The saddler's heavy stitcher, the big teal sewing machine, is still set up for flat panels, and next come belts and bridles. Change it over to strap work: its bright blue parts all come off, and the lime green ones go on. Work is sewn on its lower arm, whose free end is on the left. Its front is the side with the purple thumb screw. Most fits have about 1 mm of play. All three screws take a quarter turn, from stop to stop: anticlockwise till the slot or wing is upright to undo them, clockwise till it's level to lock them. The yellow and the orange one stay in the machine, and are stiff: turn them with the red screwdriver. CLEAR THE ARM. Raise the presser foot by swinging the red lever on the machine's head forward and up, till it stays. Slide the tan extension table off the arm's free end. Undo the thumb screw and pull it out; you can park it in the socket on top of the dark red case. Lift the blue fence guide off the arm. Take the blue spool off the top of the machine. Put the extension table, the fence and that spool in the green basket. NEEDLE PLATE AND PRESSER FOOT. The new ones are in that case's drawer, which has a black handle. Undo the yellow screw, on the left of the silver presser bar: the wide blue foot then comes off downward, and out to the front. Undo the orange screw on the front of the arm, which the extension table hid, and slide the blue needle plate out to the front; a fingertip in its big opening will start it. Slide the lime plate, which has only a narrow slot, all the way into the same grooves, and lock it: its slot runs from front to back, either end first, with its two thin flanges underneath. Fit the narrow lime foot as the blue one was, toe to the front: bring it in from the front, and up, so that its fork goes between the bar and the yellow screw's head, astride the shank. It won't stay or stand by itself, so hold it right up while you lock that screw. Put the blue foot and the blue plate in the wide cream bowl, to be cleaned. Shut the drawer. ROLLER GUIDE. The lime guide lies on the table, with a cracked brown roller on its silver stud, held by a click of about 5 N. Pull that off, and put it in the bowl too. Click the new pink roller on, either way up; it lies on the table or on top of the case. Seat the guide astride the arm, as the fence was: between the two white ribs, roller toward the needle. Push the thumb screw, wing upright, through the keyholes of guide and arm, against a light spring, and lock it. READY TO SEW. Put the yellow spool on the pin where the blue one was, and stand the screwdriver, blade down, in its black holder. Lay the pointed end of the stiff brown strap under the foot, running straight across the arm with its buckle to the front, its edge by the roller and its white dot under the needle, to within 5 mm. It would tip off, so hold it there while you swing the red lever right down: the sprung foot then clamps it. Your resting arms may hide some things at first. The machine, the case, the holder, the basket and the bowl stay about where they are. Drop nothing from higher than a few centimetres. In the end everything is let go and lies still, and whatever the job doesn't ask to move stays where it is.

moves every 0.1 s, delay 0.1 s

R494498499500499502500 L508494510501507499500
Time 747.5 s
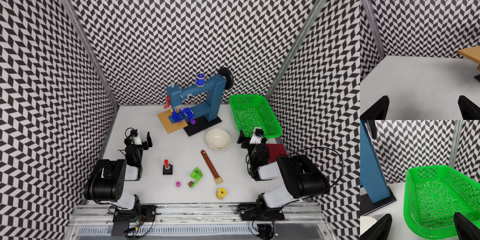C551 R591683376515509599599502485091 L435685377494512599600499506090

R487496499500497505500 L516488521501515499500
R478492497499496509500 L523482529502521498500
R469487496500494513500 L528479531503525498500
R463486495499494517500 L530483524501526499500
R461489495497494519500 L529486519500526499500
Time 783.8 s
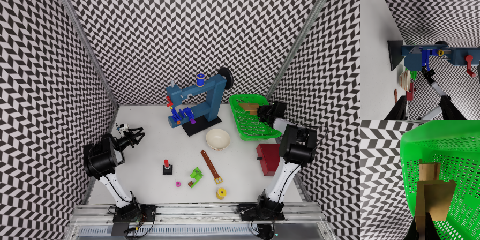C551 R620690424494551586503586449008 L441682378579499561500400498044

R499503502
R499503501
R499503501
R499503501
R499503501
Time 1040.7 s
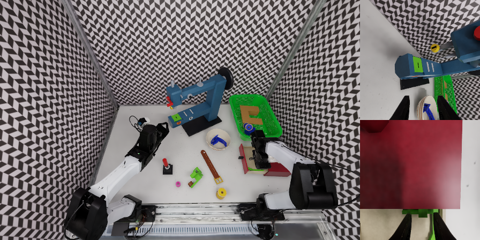C551 R604708335533594501495503400033 L473664374529534590557419512036

R503508500
R502505501
R501502502
R500501502
hold
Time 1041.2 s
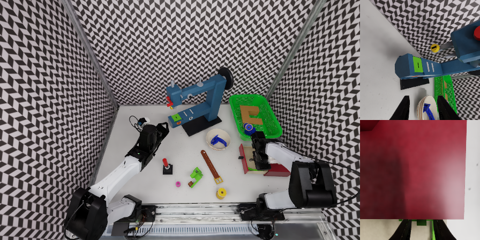C551 R605710335533594501495503400033 L473664374529534590557419512036

hold
hold
R499500500499500500468
R500500500499500500468
R499501499499500501487
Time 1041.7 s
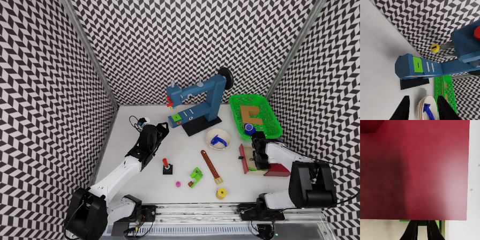C551 R605710335534594501495503400013 L473664374529534590557419512036

R498501499499500501489
R498501499499500501489
R499501499499500501489
R499495501500500501490
R498490502501500501490
R498484503
R498479506503500501490
R497474508504500501490
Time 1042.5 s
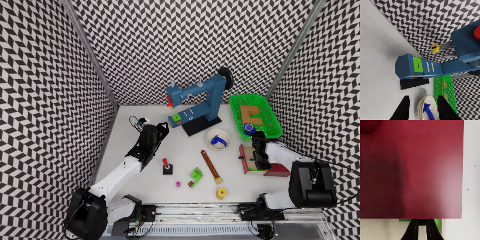C551 R605709335534594500495501400013 L473664374529534590557419512036

R496473507504500501490
R495472506504500501490
R496472505503500501490
R496472504503500501490
R495472503503500501490
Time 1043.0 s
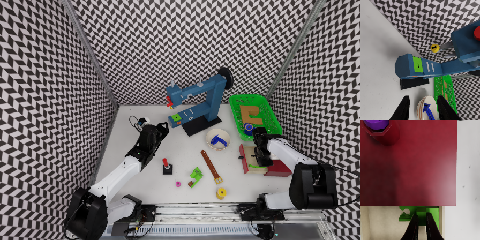C551 R605702336534594500495502400013 L473664374529534590557419512036

R495472503504500501490
R494472503504500501490
R495477502504501501490
R495483502504501501490
R496487501503501501490
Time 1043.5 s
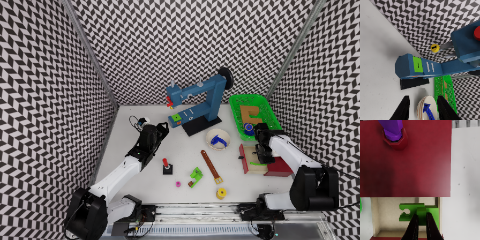C551 R605696337534594500496501400013 L473664374529534590557419512036

R496489502504501501490
R497489504505501501490
R497489505505501501490
R497490505505501501490
R498493503503500500490
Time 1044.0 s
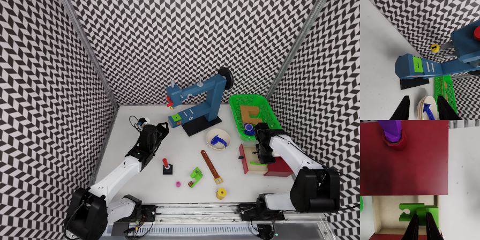C551 R604694337533594502495504400013 L473664374529534590557419512036

R499498501
hold
hold
hold
R488497506503495505490 L510500501500504494500
R476494512507490511490 L519499503501508487500
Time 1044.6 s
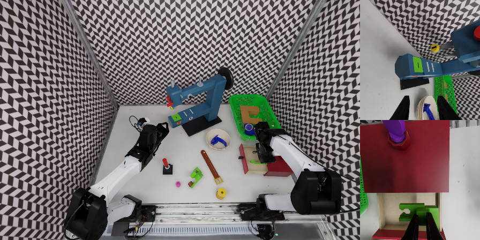C551 R603693337533594503496505400013 L473664374530534589557419512036

R466490517510486515490 L526498504500512481500
R461488521513483517490 L529498502500515478500
R459487522513482518490 L530498498499517477500
R457488522513481518490 L531497495499518477500
R456488523513480518490 L530495493499519478500
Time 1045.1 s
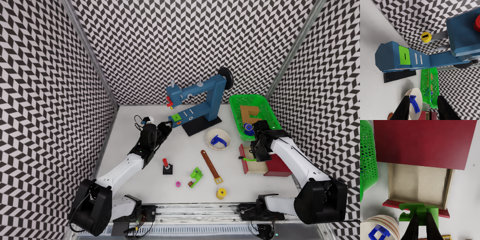C551 R590690342512598518510517402012 L482664376550525583538408505036

R455487524514480518490 L529494490498520478500
R455485525515480519490 L527494487498521479491
R455484525515480519490 L526495484497522479491
R454483526516480519490 L524495481497523480494
R453482526516480519490 L523495479496523481500
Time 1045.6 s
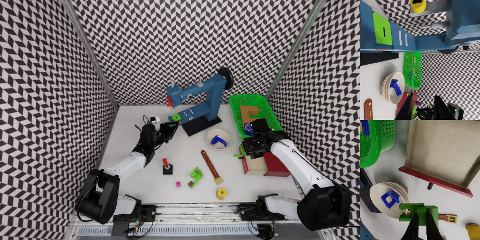C551 R575686347486594530525533409012 L492663374572513568516401502028

R453480526517480520490 L521495475496524483500
R453479526517480520490 L519496472496525484500
R452479526518479520490 L515498469495526486500
R452479525518479520490 L513500467495527487500
R452480524517478520490 L510500473496520491500
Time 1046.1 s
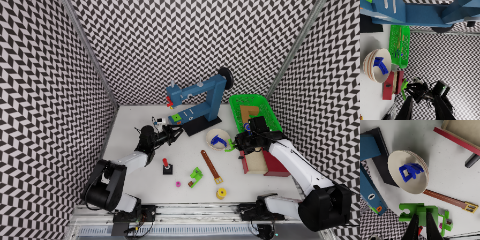C551 R560680354459583539532553422012 L498662366589501546498400506027

R453482523516478519490 L506499480498513494500
R453482521516478519490 L503498487499507497500
R453481520517478520490 L501500492499504498500
R453478520519478520490 L501503494498503499500
R454478519519478521490 L500504495
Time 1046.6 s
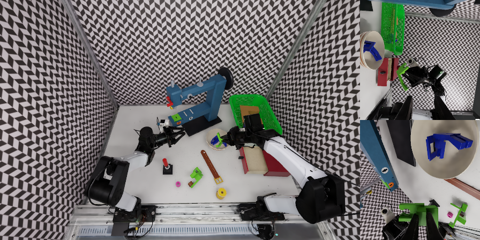C551 R545675361435566537534569437012 L499661362593497536494400507027

R455478517519478521490 L500505497
R455478516519478521490 L500504498
R456476515519478521490 L500503500
R456474514519478521490
R458471514520478522490
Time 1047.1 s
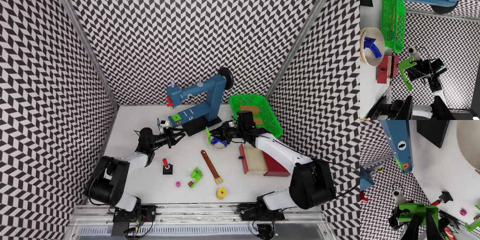C551 R529671366416546528530584454012 L499662361594497535493401509027

R459466515520479522490
R469466512518483518490
R472465510518484517490
R475468507517485515490
R476472507516486514490
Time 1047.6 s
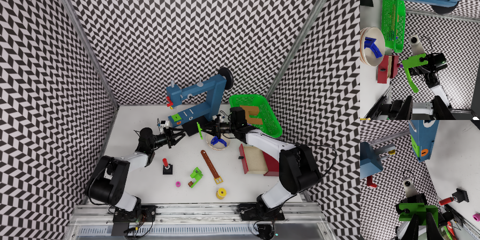C551 R518665371405526517520593469012 L499662361594497535493401509027

R481478504514488512490
R484481502513489511490
R486482502512490510490
R487483502512490509490
R488484501512490508490
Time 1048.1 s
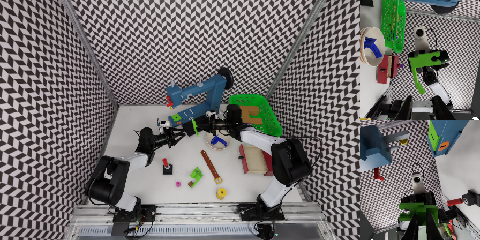C551 R512662373402516509514596477012 L499662361594497535493401509027

R488485500511491508490
R488486500511491508490
R489488500510491507490
R492490500510493506490
R496491500509495505490
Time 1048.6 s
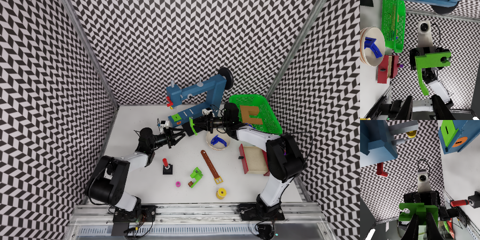C551 R509659373401510503510598482012 L499662361594497535493401509027

R497493499508496504490
R497494499507496503490
R498496499507496503490
R498496499507496503490
R498497499506497502490
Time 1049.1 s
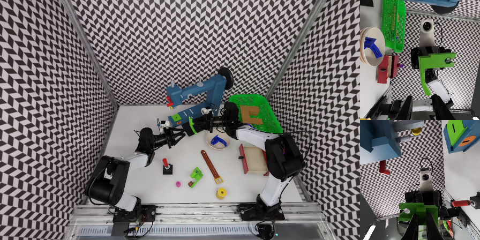C551 R508658373400508501508599485012 L499662361594497535493401509027

R499496500505498502490
R499496500504499501490
R499497500503500501490
hold
hold
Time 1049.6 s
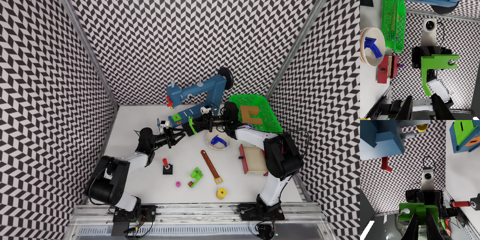C551 R508657373400506500506599489012 L499662361594497535493401509027

R500502500
R501503501
R501503501
R501503501
R501503500
R501503500
R501502500
R501502500
R501502500
R501502500
R500502500
R500502500
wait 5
L507499502
L513499503500501500500
L517498504
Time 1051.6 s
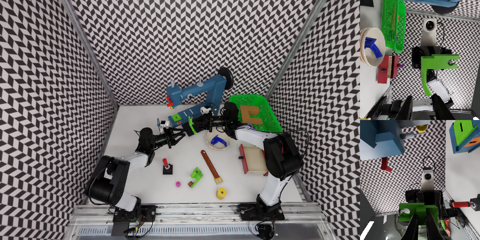C551 R508657373400507500507599489013 L500663362594498535494401510027

L516495504502502500500
L514491506
L512490507
L513491506
L513492505
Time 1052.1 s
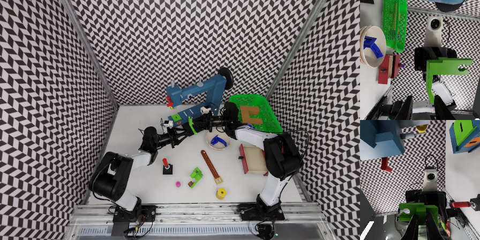C551 R508657373400507500507599489013 L504664363594498533495401510027

L512492506
L512493506
L510492505
L507492504
L505492503
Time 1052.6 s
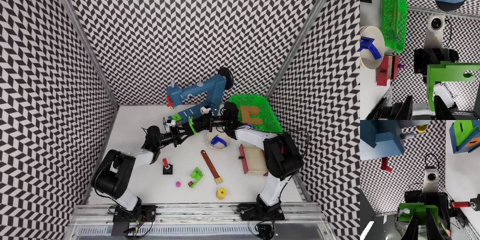C551 R508657373400507500507599489013 L507664364594498533495401510027

L505492503
L505492503
L505492503
L504493502
L502497501
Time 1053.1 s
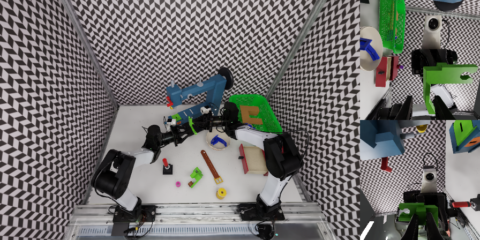C551 R508657373400507500507599489013 L508662364594497533494401508027

hold
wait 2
L503500500
L506500501
L508499502
L508499503
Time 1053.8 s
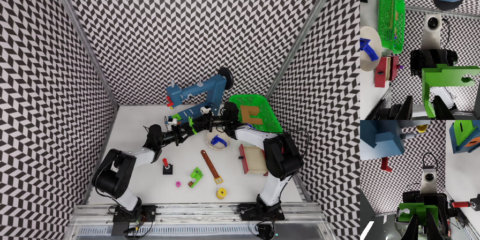C551 R508657373400507500507599489013 L510662364594498533494401509027

L504499503
L501500502
hold
hold
hold
L500500500500499500473
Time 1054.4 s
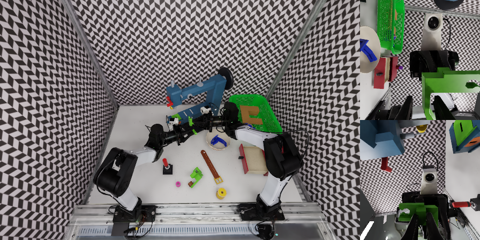C551 R508657373400507500507599489013 L511662365594497533494401509027

L500500500500499500473
L500500500499500500490
L500501500499500500493
L500501500499500500493
L500501500499500500493
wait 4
R500499500500500500518
R500499500500500500518
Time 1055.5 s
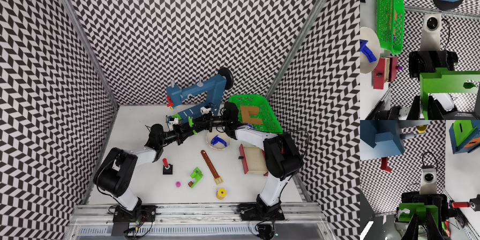C551 R508657373400507500507599489013 L511662365594497533494401508008

R500499500500500500515
hold
L500498499
L500498499
R507500498 L500498499
R513500496499500499500 L500498499
R519500496 L500498499
R522499495 L500498499
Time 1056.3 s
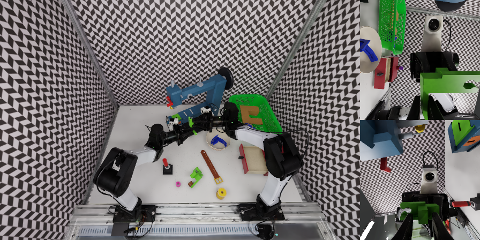C551 R509658373400507500507599486029 L511662365594498534495401510008

R530495494502500499500 L500498499
R534493492503500499500 L500498499
R529490484507504496500
R521489477511506494500
R512491471515509490500
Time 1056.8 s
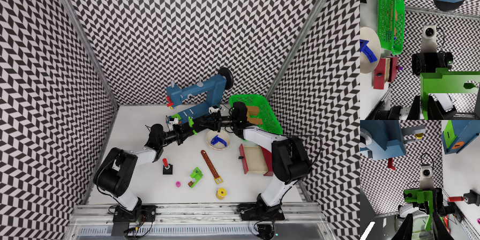C551 R520656371401510505509599490029 L511662365594497534494401509008

R508494472518511487500
R505500475518512484500
R504505478517513482500
R504508481517514481500
R505510483517514480500
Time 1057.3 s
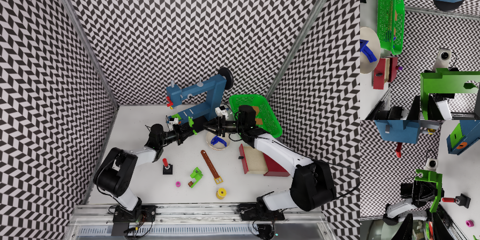C551 R521649360405521521524596512029 L511662365594497534494401509008

R505509487517514480500
R506508490518515480500
R506509493518515480500
R506510495518515480500
R507511498518515479500
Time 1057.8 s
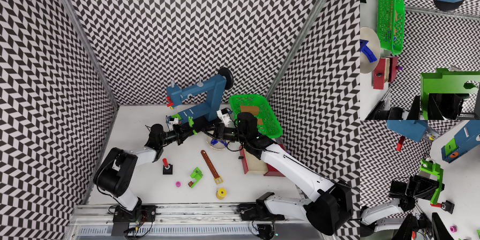C551 R519648352414533539545584529029 L511662365594497534494401509008

R508513500518515479500
R509514501519514478500
R510513501519514478500
R510511501519514478500
R510509501520514478500
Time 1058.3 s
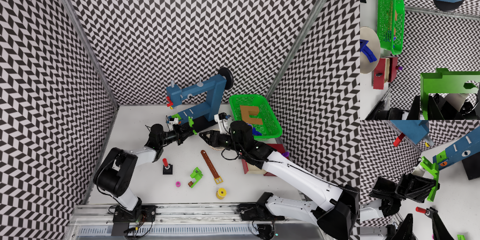C551 R517650349427540556566564540029 L511662365594497534494401509008

R511506502520514478500
R511505503521515478500
R511504504521515478500
R509504505521515479500
R507504508520515479500
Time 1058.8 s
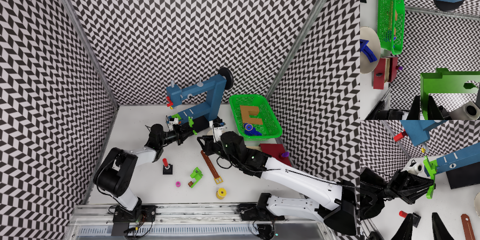C551 R516651346442540571581539544029 L511662365594498534494401509008

R505506510518515480500
R506505510515513484500
R506503509513512486500
R506501507512511488500
R503504505511510488500
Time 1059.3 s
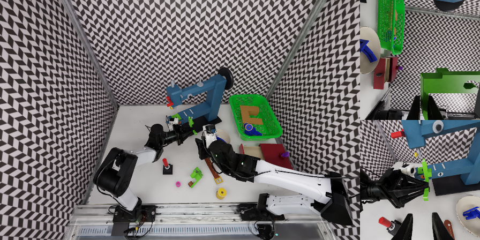C551 R514654347459536584591511539029 L511662365594498534494401509008

R502504505510508489500
R504501505508507492500
R506499505506505495500
R506499504504504497500
R505501503502503498500
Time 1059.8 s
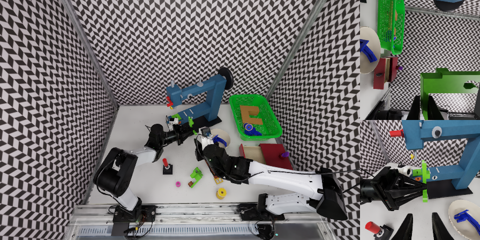C551 R513654347466533588593501535029 L511662365594498534494401509008

R505502502501503498500
R504503502501502498500
R504503501
R503503501
R502502501
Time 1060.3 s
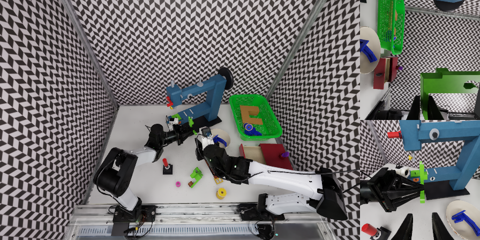C551 R515655348468532589594499534029 L511662365594498534494401509008

hold
hold
R499502506501501501500
R498504510
R496506512502501501500
R497505510
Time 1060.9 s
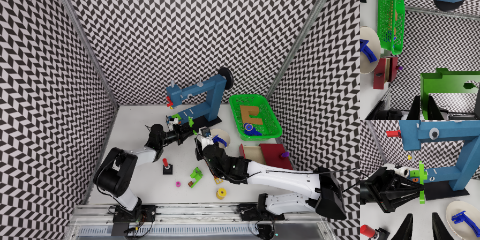C551 R514656349470531590595498533029 L511662365594498534494401509008

R496502508
R495500508
R495500509
R494502509
R493501508
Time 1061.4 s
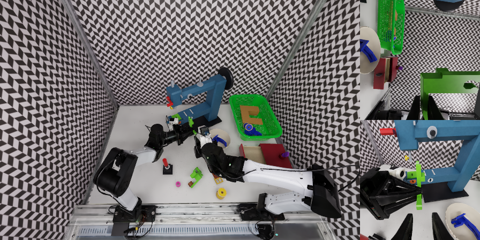C551 R514658353471530591595497531029 L511662365594498534494401509008

R493499505500498502500
R494497503500498502500
R495496502500498502500
R496496501500498502500
R496496501500498502500
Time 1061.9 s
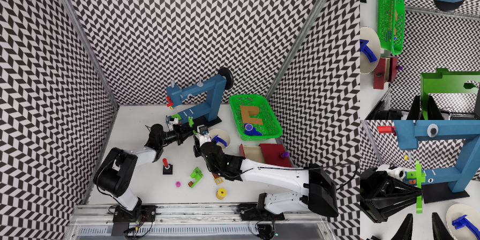C551 R513658354471530591595497531029 L511662365594498534494401509008

R496497501
R497497501
R497497501
R498497501
R498497500
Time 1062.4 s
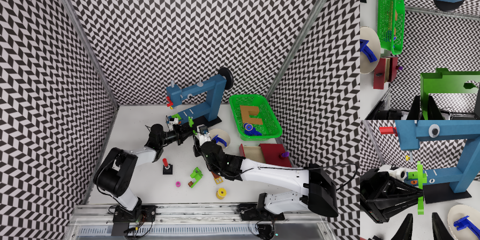C551 R513658354469530590594499533029 L511662365594498534494401509008

R499497500
R499497501
R499497500
R500498500
hold
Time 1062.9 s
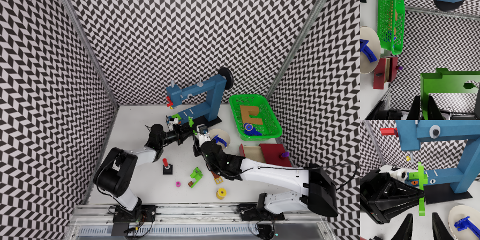C551 R512658354469530590594499533029 L511662365594498534494401509008

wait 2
R499501503
R498502506
R497502509
R497502509
R496502509
R496501508
